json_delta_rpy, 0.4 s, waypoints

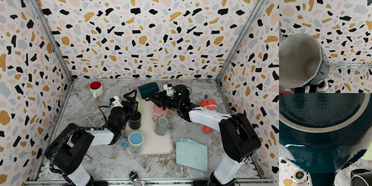R 417 -14 200, 49 82 -28, -7 -29 -96, 14. L 398 73 221, 89 -45 1, 2 6 100, 94. Camera -120 64 882, 64 -2 -77, -1 -100 1

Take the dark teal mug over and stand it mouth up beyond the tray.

{"right": {"position": {"x": 4.6, "y": 6.2, "z": 33.0}, "rotation": {"roll": 5.4, "pitch": -3.9, "yaw": -4.3}, "grip": 0.00}, "left": {"position": {"x": -3.8, "y": -9.3, "z": 8.7}, "rotation": {"roll": -5.9, "pitch": -2.1, "yaw": 2.1}}}
